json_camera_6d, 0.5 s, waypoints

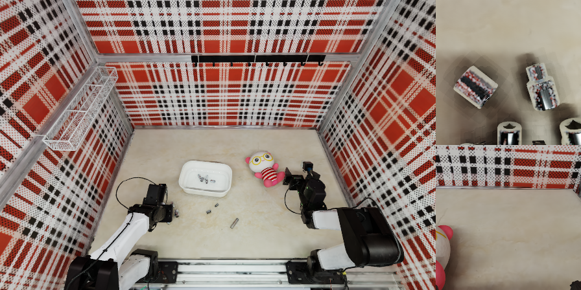R 360 115 906, 7 -61 79, 100 2 -7, 87. L -230 297 872, 1 32 95, 100 1 -1, 29. Camera 886, 0 -64 -77
{"right": {"position": [0.360, 0.115, 0.906], "rotation": [-0.027, -0.793, -0.609, 0.997, 0.019, -0.069], "gripper": 0.087}, "left": {"position": [-0.230, 0.297, 0.872], "rotation": [0.013, -0.949, 0.316, 1.000, 0.010, -0.012], "gripper": 0.029}}

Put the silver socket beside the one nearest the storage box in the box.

{"right": {"position": [0.360, 0.115, 0.906], "rotation": [-0.026, -0.793, -0.609, 0.997, 0.019, -0.068], "gripper": 0.087}, "left": {"position": [-0.142, 0.270, 0.836], "rotation": [0.560, -0.803, 0.204, 0.801, 0.462, -0.380], "gripper": 0.029}}
